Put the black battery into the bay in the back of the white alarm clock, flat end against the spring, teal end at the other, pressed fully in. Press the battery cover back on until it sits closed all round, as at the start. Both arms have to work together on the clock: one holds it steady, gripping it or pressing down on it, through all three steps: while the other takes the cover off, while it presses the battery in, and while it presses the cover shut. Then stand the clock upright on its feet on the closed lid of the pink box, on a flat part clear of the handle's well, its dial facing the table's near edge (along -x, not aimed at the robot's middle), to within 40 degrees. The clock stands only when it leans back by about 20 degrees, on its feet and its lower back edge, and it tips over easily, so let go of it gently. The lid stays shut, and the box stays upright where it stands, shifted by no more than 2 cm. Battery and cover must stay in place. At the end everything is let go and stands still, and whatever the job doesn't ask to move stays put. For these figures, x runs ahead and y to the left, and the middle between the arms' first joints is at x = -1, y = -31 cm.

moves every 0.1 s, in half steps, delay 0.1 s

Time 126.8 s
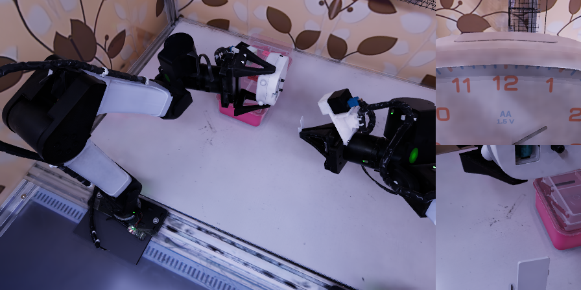C559 R550621331427534559565508576000 L534608348595492471494400507092

R475420534540492538500
R473442530529494526500
R475458524521494519500
R476468518516494515500
R479474515513496513500
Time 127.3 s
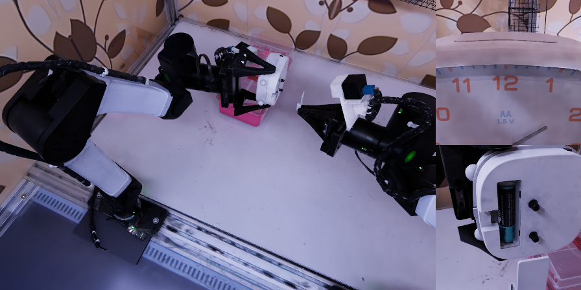C559 R547613337423513562563505578000 L534608348595492471494400507092

R480476513511496512500
R480476513511496509500
R481480514509498508500
R484480514509498508500
R488478511510500507500
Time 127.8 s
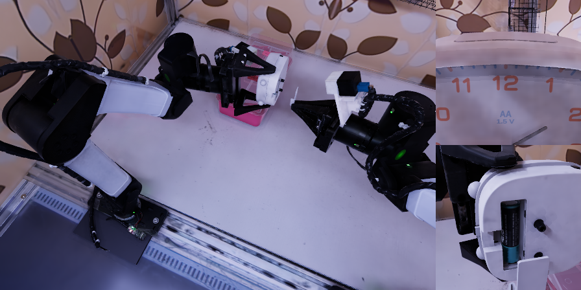C559 R544612339421509560561505579000 L534608348595492471494400507092

R493478510508500505500
R495478508508500505500
R496480507507500504500
R496480507507500504500
R497484505505500503500
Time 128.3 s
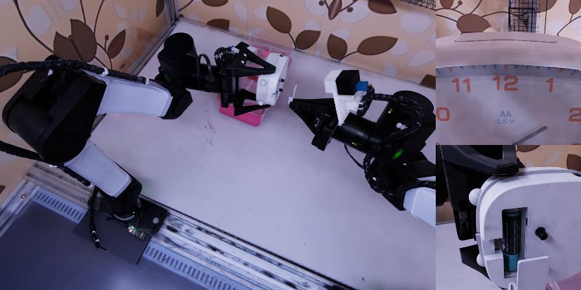C559 R543611339421507561561504579000 L534608348595492471494400507092

R497488505
R498494503
hold
hold
hold
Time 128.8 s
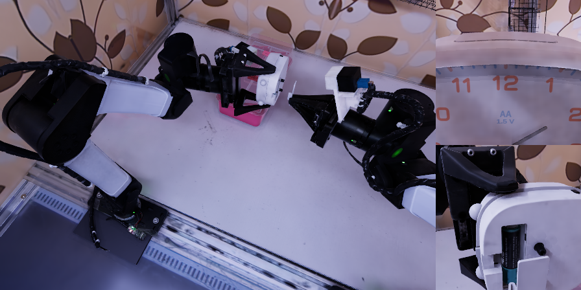C559 R543609340421505561561504579000 L534608348595492471494400507092

hold
R494502501
R488502504501500498500
R487500506
R487500506
R488500507504500498500
R487500506
